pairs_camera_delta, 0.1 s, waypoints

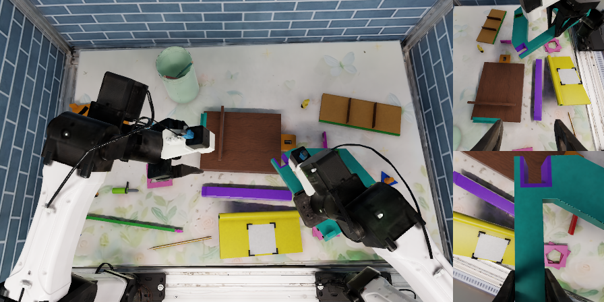R 179 108 649, -14 10 99, 89 -42 17, 28. L -60 11 574, 72 18 67, 0 97 -26, 55. Camera 868, -2 -26 -97

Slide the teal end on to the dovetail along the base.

R: position x=-46 y=+8 z=-37 rotation rx=+5.5 ry=-11.1 rz=-18.3 grip=-28 | L: position x=+0 y=+0 z=+0 rotation rx=+0.0 ry=+0.0 rz=-0.1 grip=-1
